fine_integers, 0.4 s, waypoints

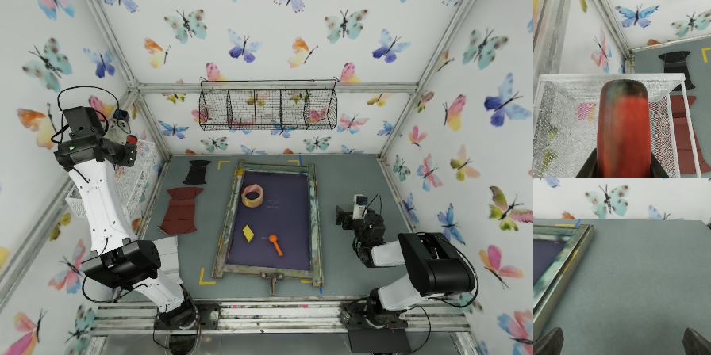R 360 -291 90, 95 3 -33, 3 -100 0, 94. L 383 476 387, 70 24 -68, 1 -95 -32, 33. Camera -112 48 870, 63 0 -78, -1 -100 0
35951,-29091,9046,-25395,-365,-18116,9380,38330,47646,38716,-26206,1594,-10695,3342

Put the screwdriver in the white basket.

35956,-29091,9057,-25391,-363,-18120,9380,38479,49990,32906,-26534,1522,-9804,0
